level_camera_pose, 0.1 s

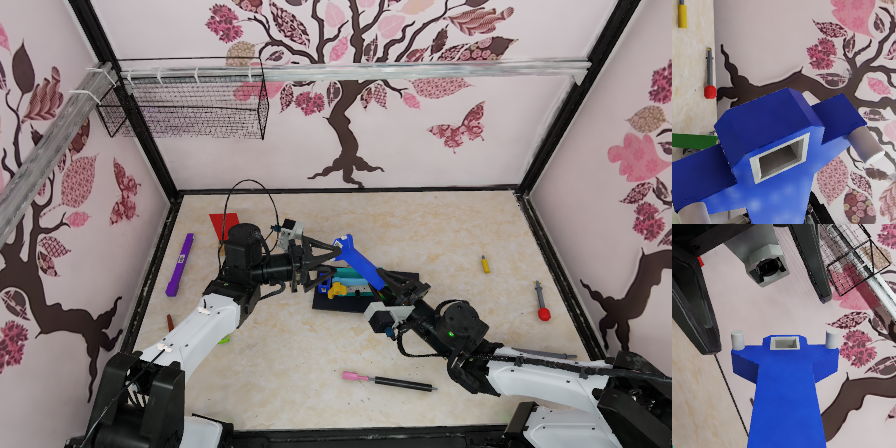R 84 659 397, -69 -7 72, 42 -84 33, 30. L -11 642 432, 96 13 24, 13 -99 2, 61. Camera 894, 0 77 64, 100 0 0
R521665349431493572542416533030 L497660358596513524513401502061

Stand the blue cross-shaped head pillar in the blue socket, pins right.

R521666349431494572565453559000 L496662357596515523514401504062
